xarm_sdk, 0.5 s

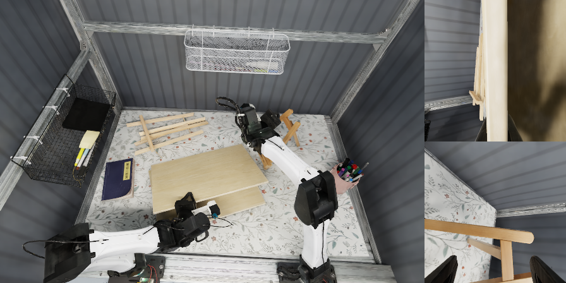R 518 -180 228, 74 -56 -39, 10 -48 87, 74. L 228 129 115, 92 -1 -40, -40 -14 -91, 9. Camera -91 33 953, 57 2 -82, 5 -100 1
right.set_servo_cartesian([517.9, -180.1, 228.1, 113.9, -17.3, 45.4])
right.set_gripper_position(696)
left.set_servo_cartesian([228.3, 129.0, 114.8, -113.7, -7.7, -87.4])
left.set_gripper_position(80)

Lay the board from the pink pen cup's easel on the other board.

right.set_servo_cartesian([509.1, -192.7, 224.4, 114.0, -11.9, 43.2])
right.set_gripper_position(704)
left.set_servo_cartesian([229.8, 147.9, 109.0, -111.0, -5.7, -82.9])
left.set_gripper_position(0)
